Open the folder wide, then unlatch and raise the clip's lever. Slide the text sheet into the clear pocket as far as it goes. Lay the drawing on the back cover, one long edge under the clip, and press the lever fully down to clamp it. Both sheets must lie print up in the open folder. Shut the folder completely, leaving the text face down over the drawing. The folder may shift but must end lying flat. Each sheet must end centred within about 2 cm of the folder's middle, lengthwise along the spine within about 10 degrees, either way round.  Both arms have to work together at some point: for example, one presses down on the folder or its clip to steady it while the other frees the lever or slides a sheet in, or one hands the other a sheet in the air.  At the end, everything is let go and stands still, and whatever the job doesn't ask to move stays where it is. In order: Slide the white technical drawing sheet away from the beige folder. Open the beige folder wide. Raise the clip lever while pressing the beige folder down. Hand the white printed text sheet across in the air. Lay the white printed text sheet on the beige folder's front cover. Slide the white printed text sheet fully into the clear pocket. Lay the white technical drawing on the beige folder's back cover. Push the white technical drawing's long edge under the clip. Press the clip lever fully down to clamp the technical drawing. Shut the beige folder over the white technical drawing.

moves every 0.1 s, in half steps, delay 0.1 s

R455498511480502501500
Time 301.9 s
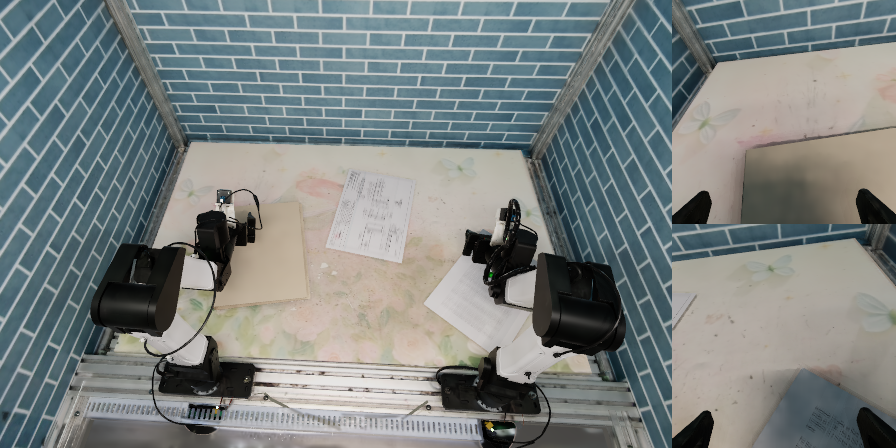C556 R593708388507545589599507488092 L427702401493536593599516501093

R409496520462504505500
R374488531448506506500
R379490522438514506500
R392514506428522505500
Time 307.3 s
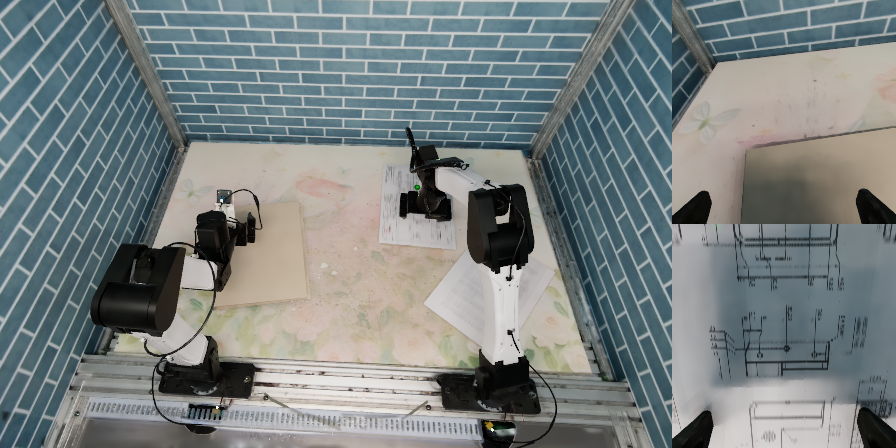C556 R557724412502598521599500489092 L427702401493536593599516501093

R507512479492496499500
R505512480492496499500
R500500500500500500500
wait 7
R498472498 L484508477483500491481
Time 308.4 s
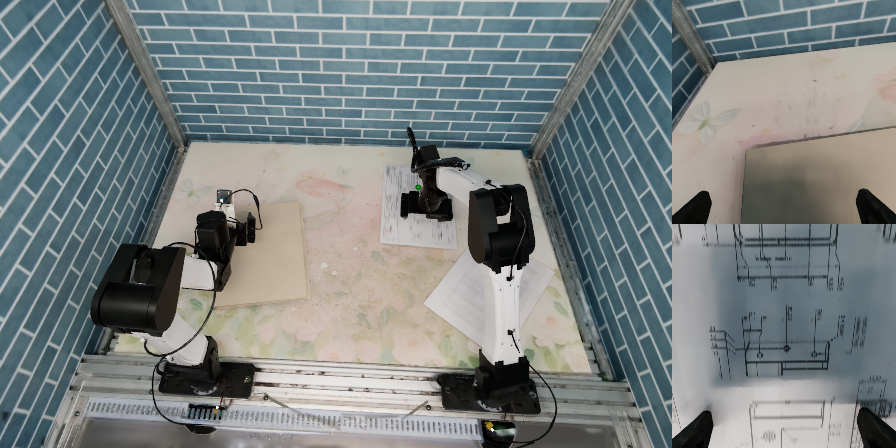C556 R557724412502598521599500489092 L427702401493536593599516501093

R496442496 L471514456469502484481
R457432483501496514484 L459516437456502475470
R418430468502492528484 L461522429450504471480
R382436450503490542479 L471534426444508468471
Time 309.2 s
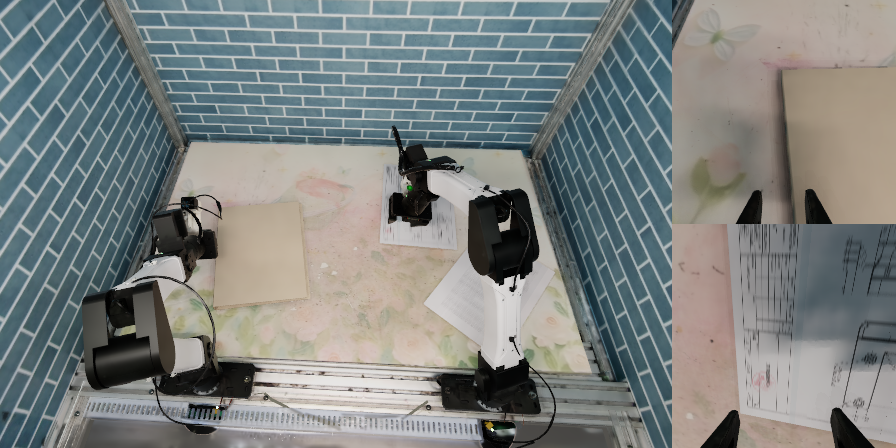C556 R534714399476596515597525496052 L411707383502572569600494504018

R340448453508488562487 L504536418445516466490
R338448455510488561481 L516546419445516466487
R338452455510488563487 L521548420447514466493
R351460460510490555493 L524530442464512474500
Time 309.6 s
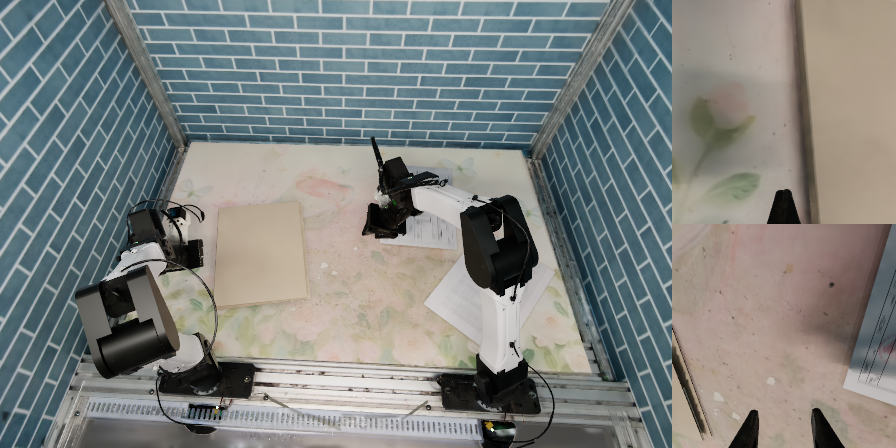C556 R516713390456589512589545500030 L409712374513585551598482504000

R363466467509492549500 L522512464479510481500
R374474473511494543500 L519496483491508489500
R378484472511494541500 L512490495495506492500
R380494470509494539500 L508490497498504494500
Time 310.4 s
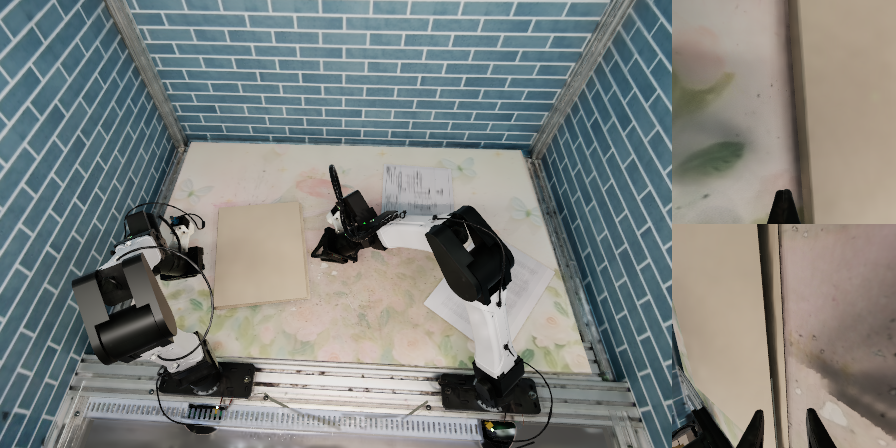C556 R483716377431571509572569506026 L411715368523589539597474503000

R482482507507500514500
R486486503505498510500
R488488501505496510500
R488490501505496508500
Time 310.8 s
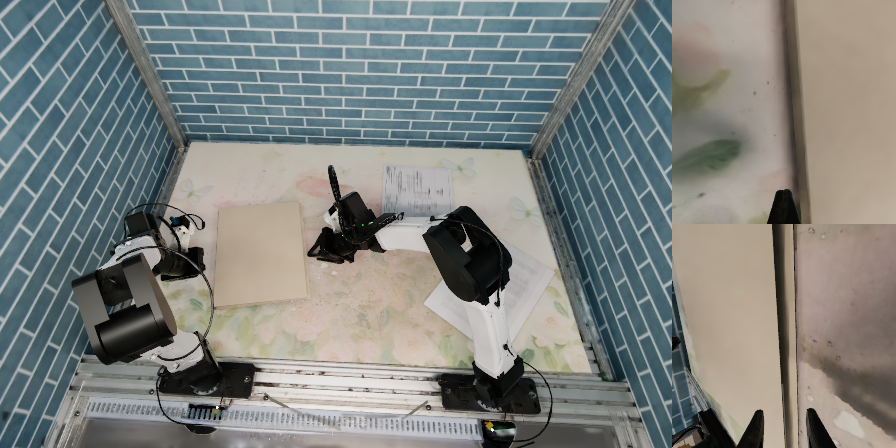C556 R481716377428569511569572506026 L411715368524589539596473503000

R492492499504498506500
R496494498
hold
R498494502
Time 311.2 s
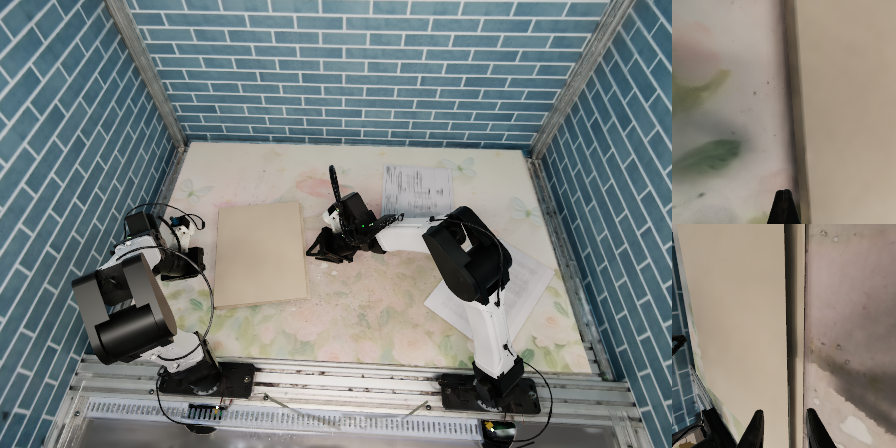C556 R481715378426567511567573507026 L411715368524589539596473503000

R498494502
R498496502
R500496502
R500496502
R500496502
R498496500
R498496500
R500496502
R500496502
R500496502
R500496500
R500496502
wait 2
R494500500 L506514502
R490502499 L510524503
R488504501 L514532501
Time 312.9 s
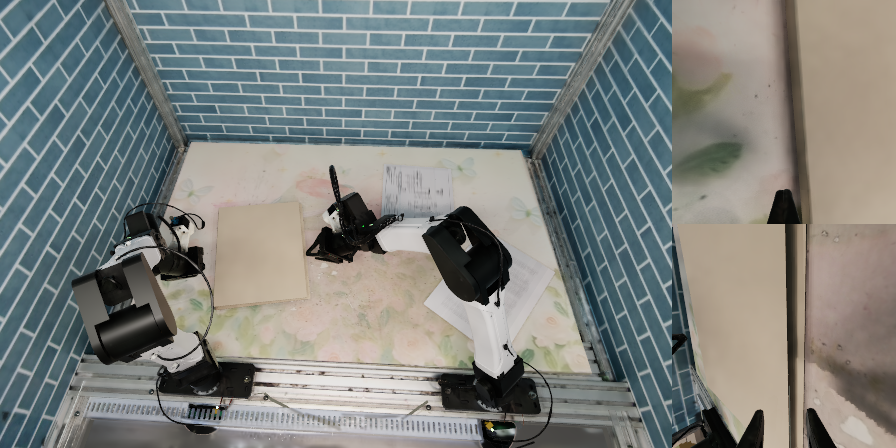C556 R480715378426566511567574507026 L411715369524589540596473503000

R488506501 L514530495
R484508501 L514526495
R480512503 L512524495
R480516503 L512526493
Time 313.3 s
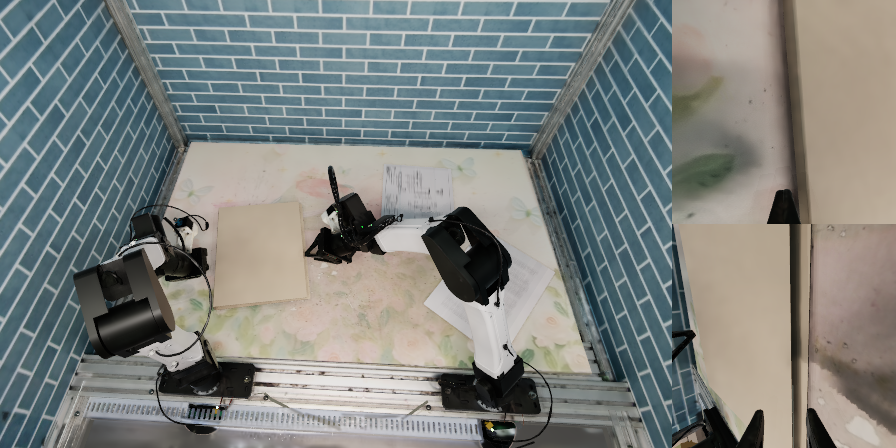C556 R479715377426566511567574507026 L413718370524588540596473502000

R480522503 L509522491
R482530503 L505516492
R484536503 L503512492
R488534505498504496500 L501512488
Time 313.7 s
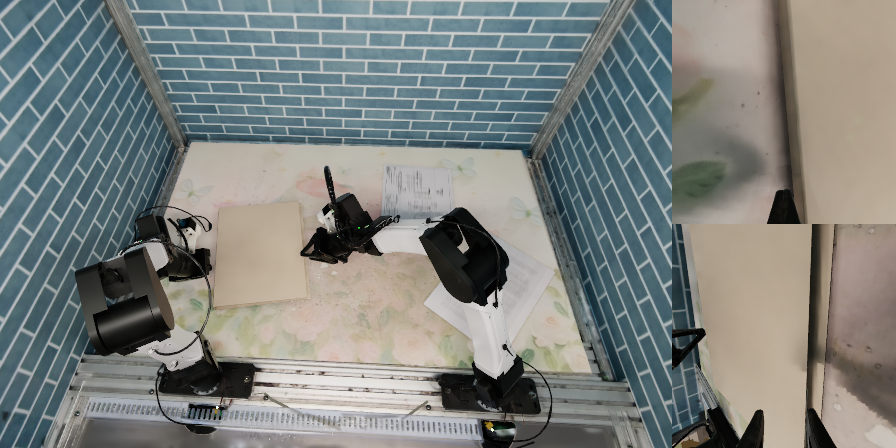C556 R477714377425565511566575509026 L414719370524588541596472502000

R492528507 L503514488494500502500
R494524506 L501512488
R496524506 L501508492
R496526506 L500504496
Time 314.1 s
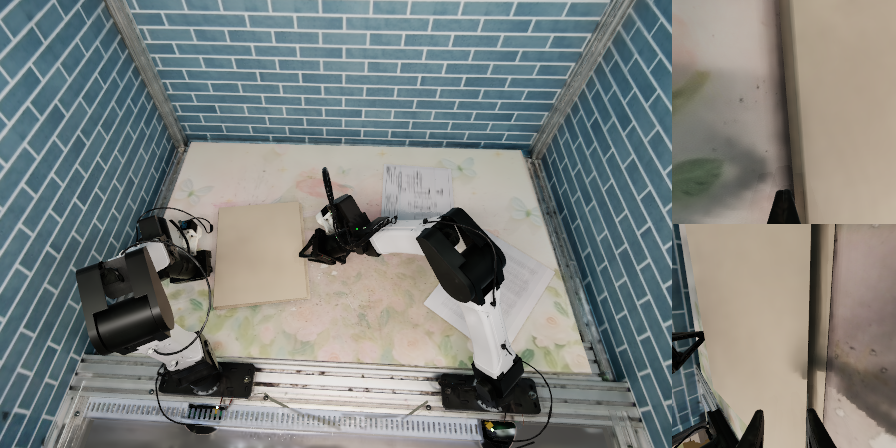C556 R476715377425565511566575508026 L414720369524589540596473503000

R496526504
R498522504
R498514502
R498502502
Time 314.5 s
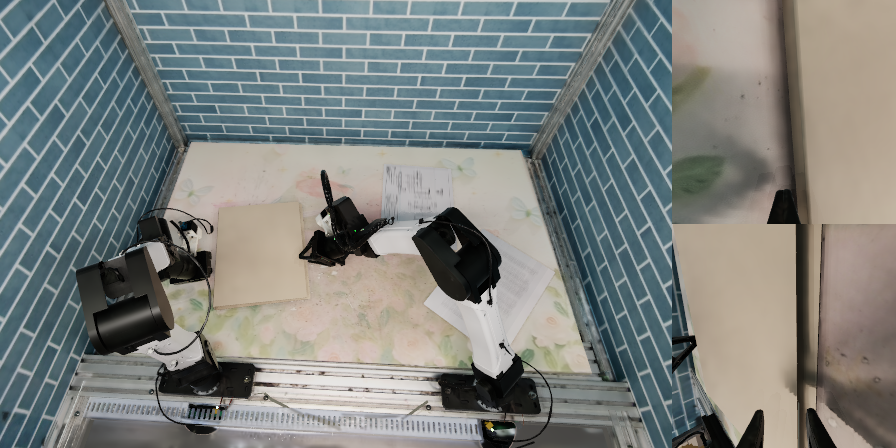C556 R476718377426566511567574507026 L414721369523589539596474503000

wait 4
R498502498
R496504496
R494508496
R492510497
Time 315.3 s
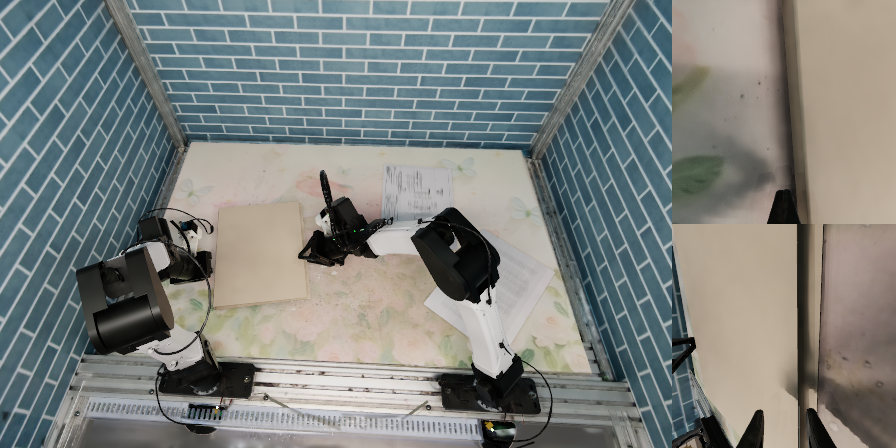C556 R475718377426566512567574507026 L414721369523589539596474503000

R494512498
R492510499
R492510501
R492508501
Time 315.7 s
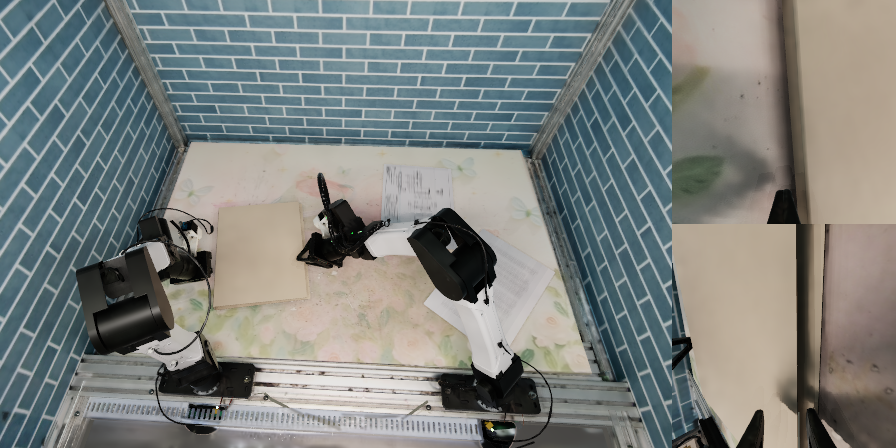C556 R474720377426566512567574507026 L414721369523589539596474503000

R492510501
R492510499
R492510499
R492512499
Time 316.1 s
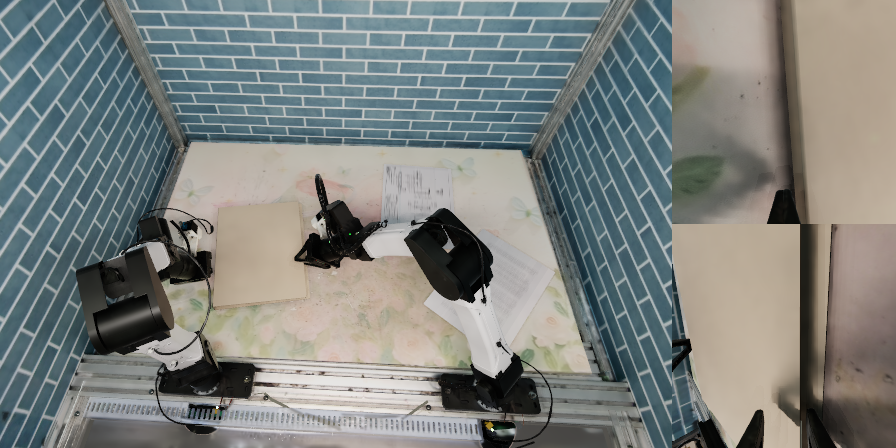C556 R472720377426566512567574507026 L414721369523589539596474503000

R494516496
R494518496
R496520494
R496522494
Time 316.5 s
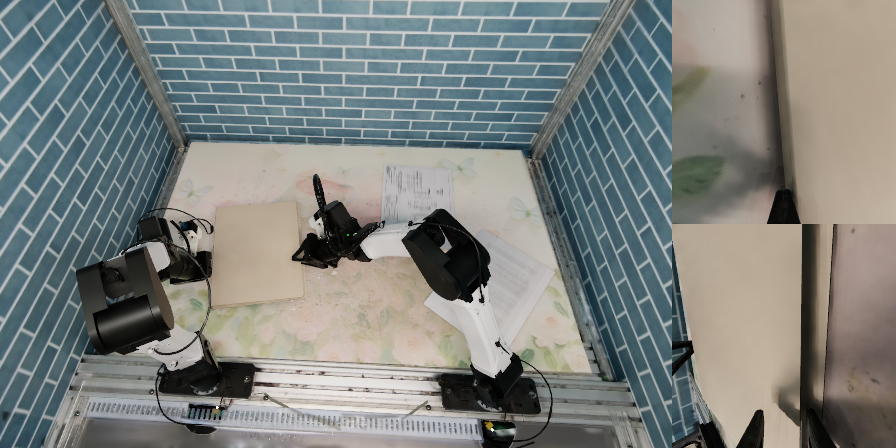C556 R471720377425565513566575508026 L414721369523589539596474503000

R500500500500500500500
R500500500
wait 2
R496500496
R492498497498498496500
R488496495498496496500
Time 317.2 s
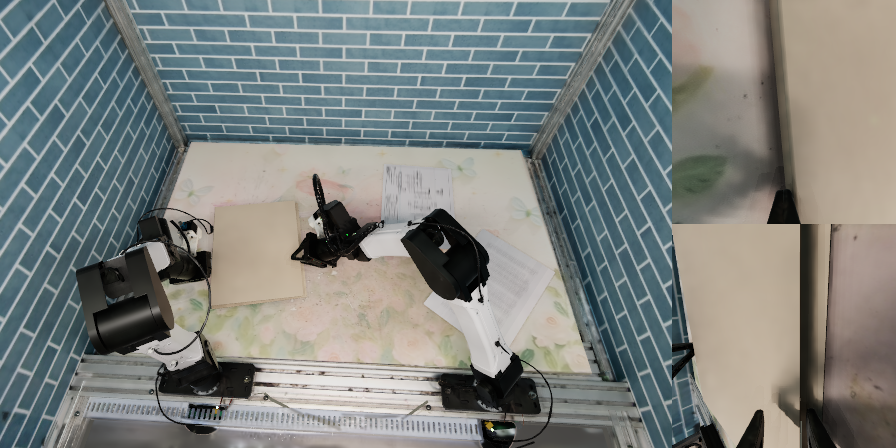C556 R470720378425565513566575508026 L414721369522589539597474503000

R486494495498494496500
R483482489498494498500
R481470485500494500500
R479456481500494502500
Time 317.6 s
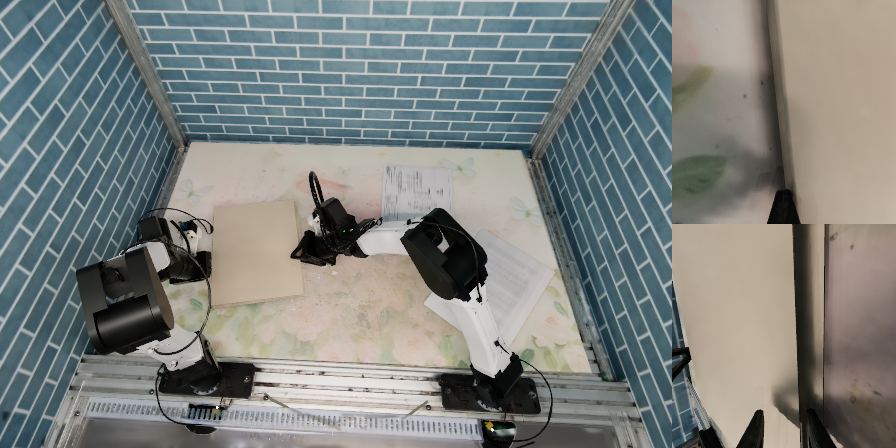C556 R470720379428568513569572506026 L414721369522589539597474503000

R477442482500492504500
R471412482501492514500
R463382483502492522500
R453356481502492528493
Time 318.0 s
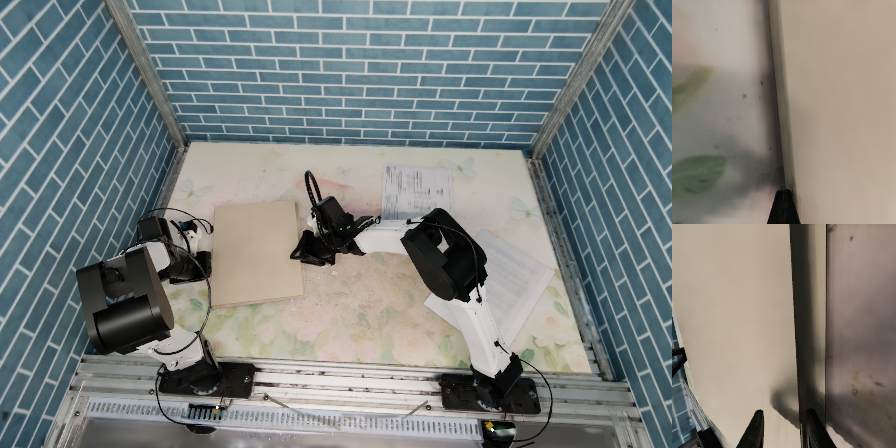C556 R470718378430570512571570503026 L414721369523589539597474503000

R440336480504492534493
R446362480504490530488
R448376478502492524491
R448390478499494518494
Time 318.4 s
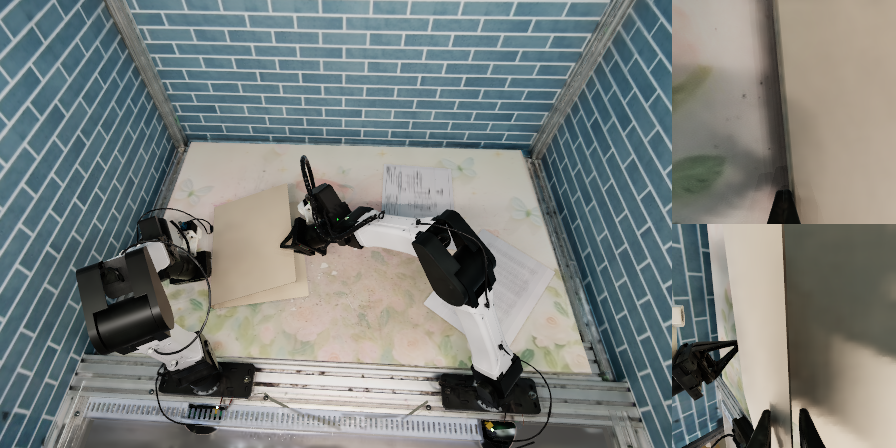C556 R463703378423562513563577507015 L414721369523589539596474504000

R460420477497496508494
R474442478496496504500
R493466486496498498491 L496500500
R501478490496500496494 L494500500
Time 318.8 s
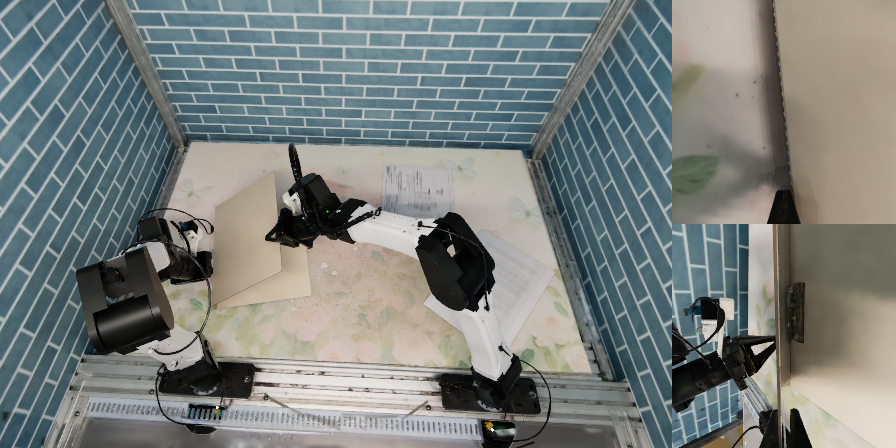C556 R456692376419557511558581509006 L415721368525589539596472503000

R503484492496500496495 L492500501
R506488494496500496495 L492502501
R506490494496500498495 L492500501
R506490494 L492500501
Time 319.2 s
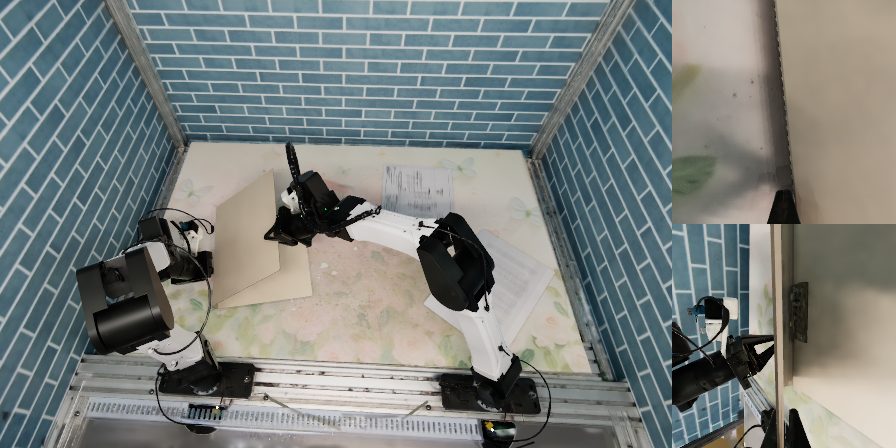C556 R456690376420559511559580508005 L415721368525589539596472503000

R506492494 L492500501
R506492494 L492500501
R506492494 L494500500
R506492494 L494500502
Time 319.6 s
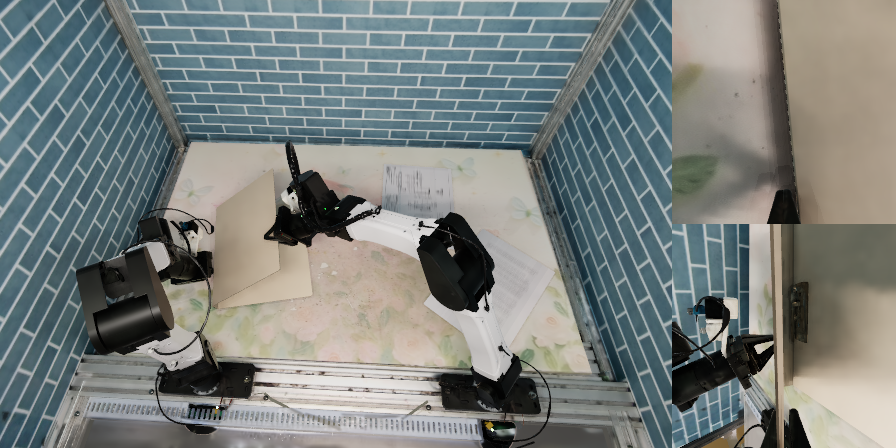C556 R456690376420559511559580508005 L415721368524589539596472503000

R506492494
R504494494
R504494494
R504494496
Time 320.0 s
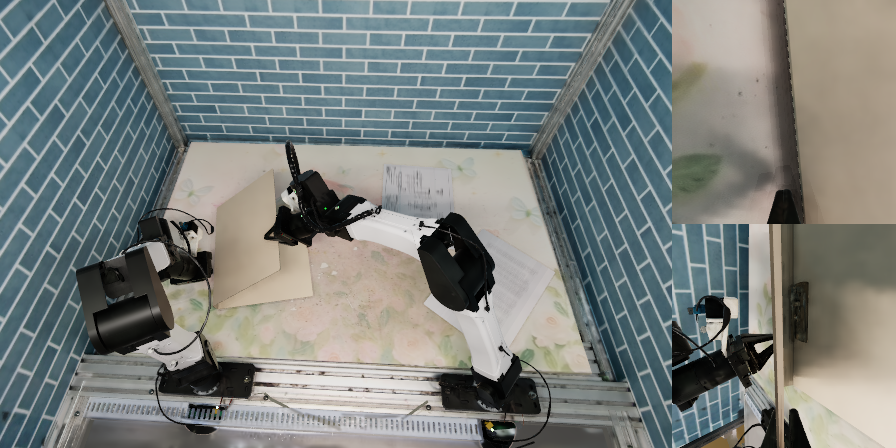C556 R456690375420559511560580508005 L414721368524589538596473503000

R502496496
hold
hold
hold
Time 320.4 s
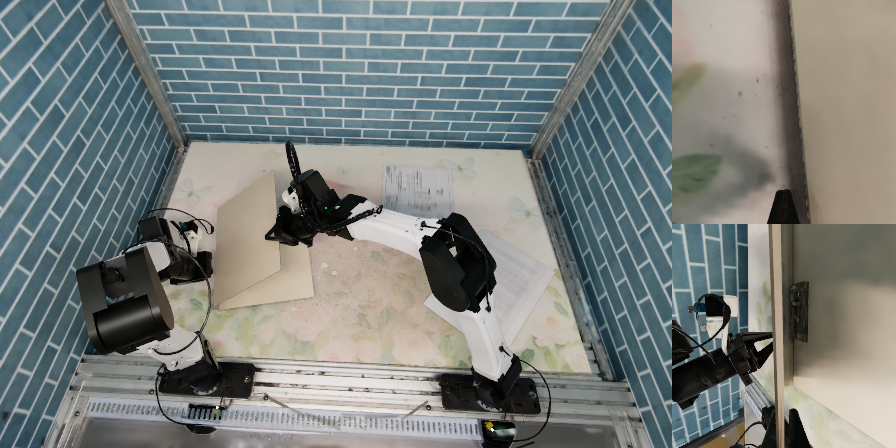C556 R456690375420559510560579507005 L414721368524589538596473503000

hold
R514498495500502498496 L500494502
R528498492500504496495 L498488502
R545494489501506492495 L500484500
R556494492503508488495 L502482498
R566490497505510484495 L530484496500502494500
R573488505507514481495 L556484498499504490500
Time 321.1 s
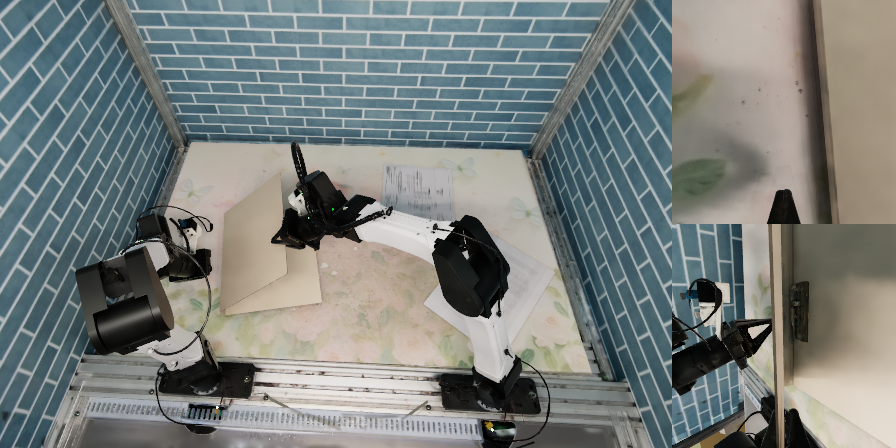C556 R462687371422562510563578505005 L414719370523589539596474503000

R579486511508516477495 L578486501501504486500
R581484514510516473495 L590492500499502484500
R577482515510516471495 L592498498499500482500
R573482515510514469495 L592502498499498480500
